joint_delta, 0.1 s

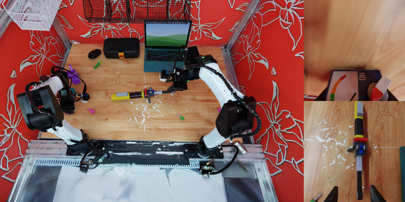R joints 18 91 80 -62 -35 -76, 289 -114 182, 4 62 -79, 99 10 13, 43. L joints 23 94 54 -51 -16 91, 226 444 31, -10 25 -96, -93 -37 0, 65. Camera -154 -33 869, 46 0 -89, 2 -100 1

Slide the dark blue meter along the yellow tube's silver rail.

R500500500500500500501 L485460563379537499493
